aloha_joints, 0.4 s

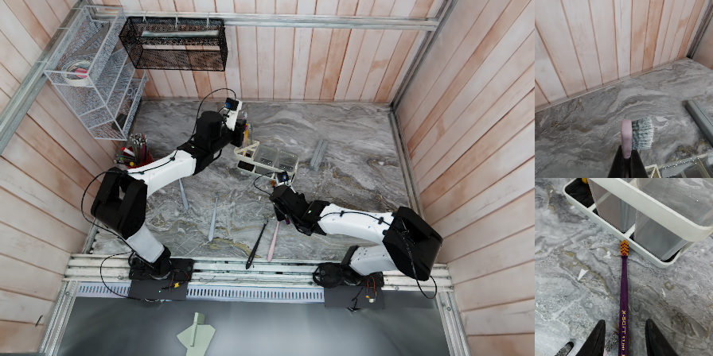R joints 56 73 33 -12 25 28, 226 -86 75, 64 24 -73, 35 -94 0, 35. L joints -29 94 61 13 2 -2, 442 57 216, 81 -48 -33, -50 -86 3, 4. Camera -198 -47 961, 50 2 -87, 3 -100 0
[-0.504, 1.640, 1.072, 0.232, 0.032, -0.030, 0.04, 0.980, 1.273, 0.578, -0.218, 0.434, 0.485, 0.37]

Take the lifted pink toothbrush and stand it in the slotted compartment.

[-0.530, 1.711, 0.925, 0.463, -0.001, -0.042, 0.00, 0.979, 1.360, 0.472, 0.007, 0.443, 0.477, 0.37]
